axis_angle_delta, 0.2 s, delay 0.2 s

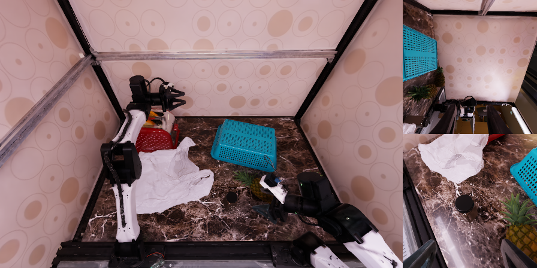R 153 -151 184, 37 68 -63, 82 -56 -13, 76. L 537 144 334, 5 -100 0, 2 0 100, 36. Camera -53 64 796, 64 0 -77, -1 -100 0

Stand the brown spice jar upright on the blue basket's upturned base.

right position: -1.1 3.4 -4.2; rotation: -0.93 -0.24 -0.27 9.4; gripper: 7.6
left position: 0.0 -0.2 -0.1; rotation: 0.11 0.91 0.41 0.1; gripper: 3.6
